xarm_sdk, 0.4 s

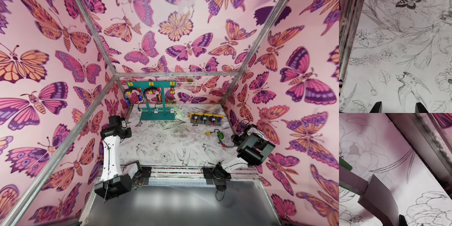R 206 -513 46, -2 -2 -100, -66 -75 3, 7. L 218 377 216, 40 11 -91, 26 -97 0, 33. Camera -107 35 872, 63 3 -78, 2 -100 -2
right.set_servo_cartesian([205.7, -513.4, 46.1, 178.3, -0.1, -41.1])
right.set_gripper_position(68)
left.set_servo_cartesian([217.7, 376.6, 216.0, -179.7, -24.4, 14.8])
left.set_gripper_position(311)

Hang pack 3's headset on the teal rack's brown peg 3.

right.set_servo_cartesian([251.6, -480.4, 102.5, 178.9, -0.8, -21.0])
right.set_gripper_position(0)
left.set_servo_cartesian([217.7, 376.6, 216.0, -179.7, -24.5, 14.8])
left.set_gripper_position(321)
